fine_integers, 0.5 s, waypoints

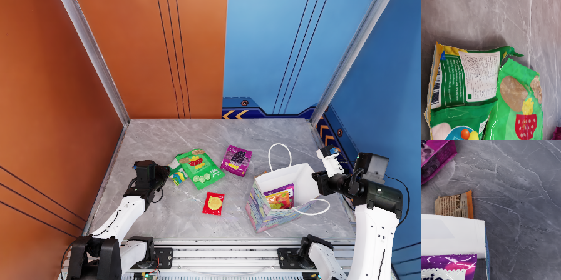R 212 -314 263, 66 19 -72, 28 -96 0, 2. L 325 261 108, 78 -18 -60, 48 -45 75, 30. Camera -138 51 879, 64 1 -77, 0 -100 -1
21202,-31387,26307,-27925,-4021,-11219,225,32506,26090,10841,20885,11462,8869,3038

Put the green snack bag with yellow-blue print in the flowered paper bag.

21216,-31383,26321,-27918,-4028,-11232,0,33725,26121,4491,21040,11070,8724,4988
